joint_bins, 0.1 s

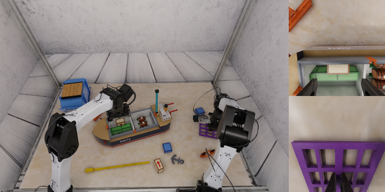R joints -21 118 82 -55 1 -96, 349 -441 14, -1 0 -100, 96 -27 -1, 9. L joints -35 117 102 -65 -12 -50, 378 83 117, 28 6 -96, 27 -96 1, 69. Camera -136 -49 865, 66 -1 -75, -2 -100 -1

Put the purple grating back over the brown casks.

128 127 130 126 128 128 0 128 128 128 128 128 128 191
